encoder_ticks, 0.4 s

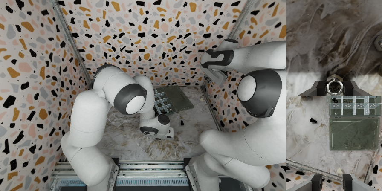R joints -48 -5 36 -128 4 124 -79, 502 -404 323, 0 1 -100, 94 33 1, 27. L joints -42 27 -11 -148 40 172 -38, 196 -55 20, 0 0 -100, -15 -99 0, 21. Camera -131 68 894, 65 -1 -76, 0 -100 1
1506,1992,2453,590,2092,3460,1155,27,1567,2357,1925,369,2507,4010,1611,21

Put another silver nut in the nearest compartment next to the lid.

1506,1992,2453,590,2092,3460,1155,28,1803,2303,1708,462,2374,3826,2016,11
